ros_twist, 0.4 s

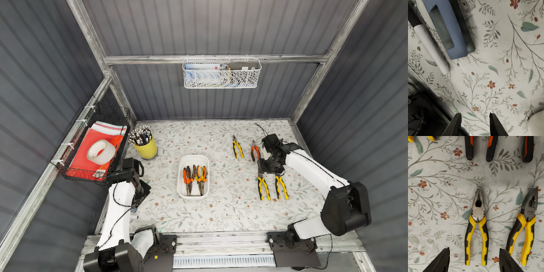R 293 -236 113, 18 -1 -98, 0 -100 1, 51. L 161 362 127, 4 12 -99, 84 -55 -3, 28. Camera -89 76 884, 62 -1 -78, -2 -100 -1

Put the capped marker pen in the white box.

right_twist: {linear: {x: 0.000, y: 0.000, z: 0.000}, angular: {x: 0.00, y: 0.00, z: 0.00}}
right_gripper: {position: 0.052}
left_twist: {linear: {x: -0.043, y: 0.041, z: -0.006}, angular: {x: 0.03, y: -0.07, z: 0.42}}
left_gripper: {position: 0.027}
